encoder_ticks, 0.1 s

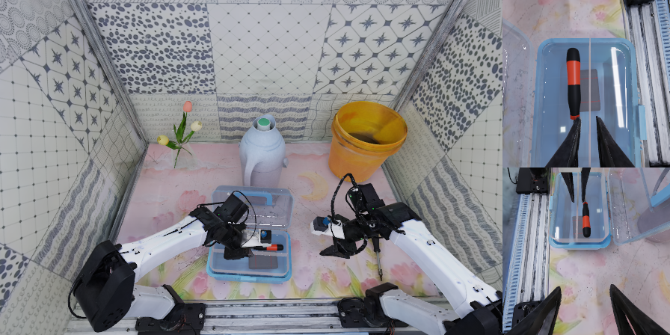R joints 15 60 49 -62 -34 -65, 169 -154 157, 4 61 -79, 100 -5 1, 60. L joints -44 75 48 -41 20 47, 165 68 101, -2 -49 -87, -100 7 -2, 18. Camera -133 69 885, 63 -1 -77, -1 -100 0
2224,2735,2607,1340,1659,1304,60,1546,2904,2592,1583,2275,2587,18

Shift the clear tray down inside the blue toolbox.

2224,2735,2607,1340,1659,1304,60,1548,2906,2588,1584,2284,2591,18
